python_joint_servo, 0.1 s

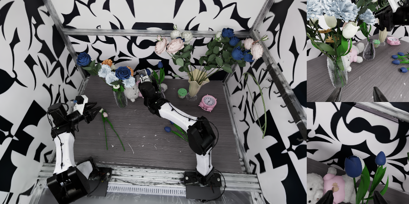R joints 45 110 91 5 38 -9, 471 20 300, 98 9 -19, 15 -94 31, 49. L joints 29 55 42 -13 68 25, 287 281 277, 72 -67 -18, -67 -74 3, 38. Camera -164 -40 997, 56 3 -83, 5 -100 0
right.servo_j([0.793, 1.924, 1.587, 0.094, 0.670, -0.164])
right.gripper.move(0.049)
left.servo_j([0.505, 0.956, 0.725, -0.231, 1.183, 0.433])
left.gripper.move(0.038)

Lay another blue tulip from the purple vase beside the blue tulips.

right.servo_j([0.785, 1.942, 1.603, 0.089, 0.658, -0.169])
right.gripper.move(0.050)
